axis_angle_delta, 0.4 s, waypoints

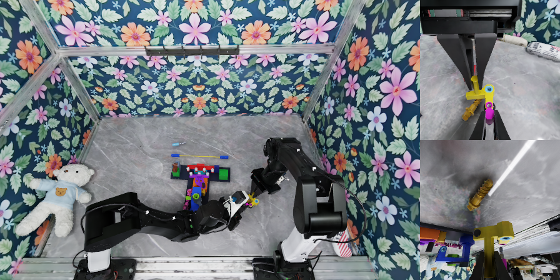R 235 -224 106, -24 42 -87, -87 -50 0, 10. L 188 -183 109, 46 -83 -33, -88 -48 -1, 10. Camera -119 -67 883, 62 1 -78, 0 -100 -1

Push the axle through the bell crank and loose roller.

right position: 0.0 0.0 0.0; gripper: 0.0
left position: 1.1 -1.9 1.6; rotation: -0.89 -0.42 0.20 4.9; gripper: 0.0
